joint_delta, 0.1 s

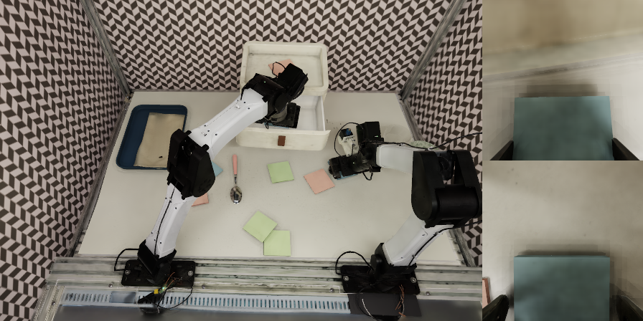R joints 4 96 49 -18 -6 -12, 359 -266 16, 41 12 -90, 28 -96 0, 93. L joints -44 128 131 -64 -15 -28, 424 -31 185, 51 -13 -85, -20 -98 3, 77. Camera -198 47 859, 57 4 -82, 3 -100 -2

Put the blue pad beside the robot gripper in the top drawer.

R500500500500500500460 L498495493505497500513
